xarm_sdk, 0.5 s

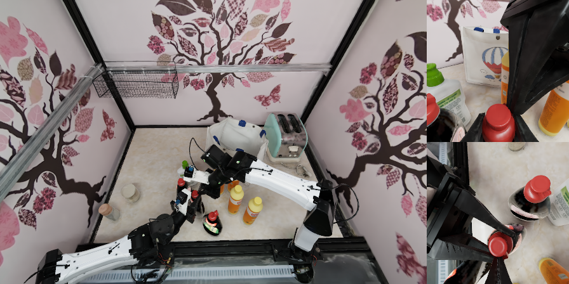R 179 90 210, -9 58 -81, 98 -11 -18, 0. L 179 113 183, 83 -54 -10, -55 -84 0, 28. Camera -107 49 856, 64 -2 -76, -3 -100 0
right.set_servo_cartesian([179.0, 89.8, 209.9, -167.2, -34.0, 76.6])
right.set_gripper_position(0)
left.set_servo_cartesian([179.3, 113.2, 182.8, -178.0, -84.0, -35.1])
left.set_gripper_position(264)

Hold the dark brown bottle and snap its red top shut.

right.set_servo_cartesian([178.1, 107.6, 224.0, -167.5, -37.2, 78.3])
left.set_servo_cartesian([178.3, 111.3, 182.6, -177.8, -83.8, -36.2])
left.set_gripper_position(193)
